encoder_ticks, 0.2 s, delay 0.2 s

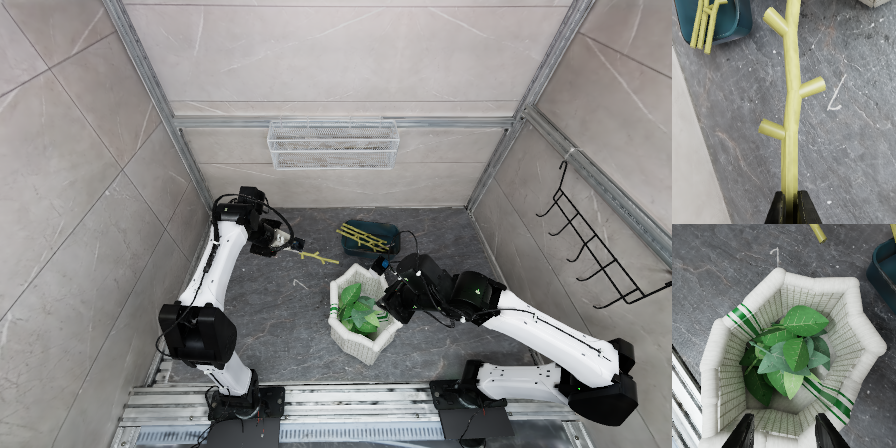R joints 55 66 71 -58 3 5, 180 -66 252, 38 47 -80, 75 -66 -3, 37. L joints -7 95 98 -71 16 102, 367 219 240, 31 -32 -89, -86 29 -41, 8. Camera -127 77 902, 65 -3 -76, -4 -100 1
2672,2804,2854,1389,2080,2108,37,1974,3130,3161,1237,2234,3209,8

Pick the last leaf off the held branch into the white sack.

2681,2807,2849,1393,2113,2132,38,1919,3234,3240,1325,2194,3101,0
